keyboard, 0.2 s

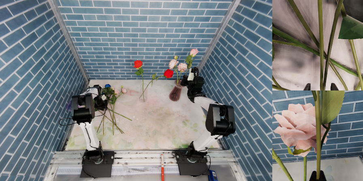R 407 612 681, -2 15 99, 99 11 0, 4. L -261 844 505, 16 99 -1, 99 -16 4, 26. Camera 876, 1 76 65, 100 -1 0

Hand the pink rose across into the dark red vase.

R> x4
